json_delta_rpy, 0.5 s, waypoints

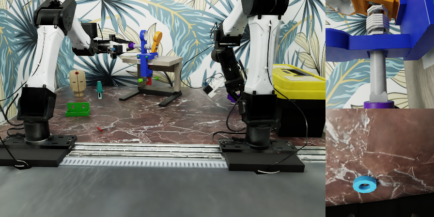R 284 -322 72, 0 -36 -93, 99 -16 6, 50. L 535 120 240, 39 -92 -1, 0 1 -100, 26. Camera -658 -73 354, 95 4 -32, 4 -100 0

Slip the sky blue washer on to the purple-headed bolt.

{"right": {"position": {"x": -20.2, "y": 0.7, "z": -0.5}, "rotation": {"roll": 1.1, "pitch": 3.5, "yaw": -0.4}}, "left": {"position": {"x": 0.8, "y": 2.0, "z": 0.0}, "rotation": {"roll": -0.2, "pitch": -0.1, "yaw": 0.3}, "grip": 0.00}}
